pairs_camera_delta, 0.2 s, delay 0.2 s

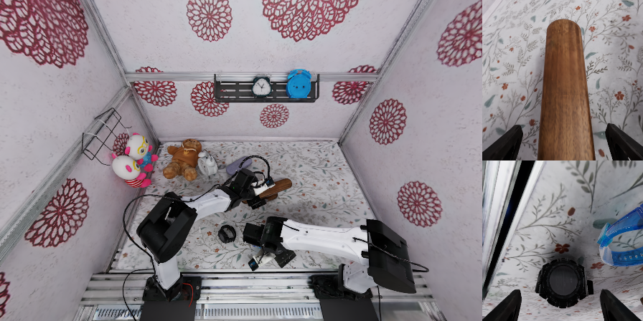R 143 334 680, 24 51 82, -54 -63 55, 75. L 93 142 812, 64 9 77, 35 85 -39, 81. Camera 799, 0 -64 -77

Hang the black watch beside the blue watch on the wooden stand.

R: position x=+2 y=+9 z=+19 rotation rx=+0.5 ry=+0.2 rz=+2.0 grip=-1 | L: position x=+16 y=-3 z=+7 rotation rx=+1.5 ry=+1.1 rz=-0.2 grip=-1
